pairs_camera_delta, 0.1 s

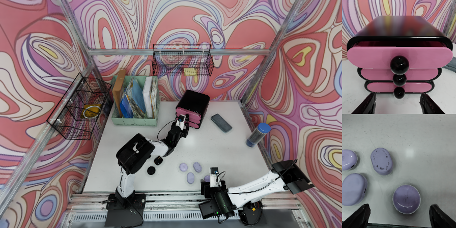R 207 363 755, -5 -9 99, 100 -2 5, 72. L 82 59 918, 41 -56 72, 91 31 -27, 54. Camera 881, 0 -64 -77

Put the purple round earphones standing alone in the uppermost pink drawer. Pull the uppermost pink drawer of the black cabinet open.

R: position x=+10 y=+3 z=+2 rotation rx=-1.1 ry=+1.8 rz=-0.9 grip=+1 | L: position x=+6 y=-10 z=-5 rotation rx=+1.8 ry=+0.7 rz=-0.6 grip=-1
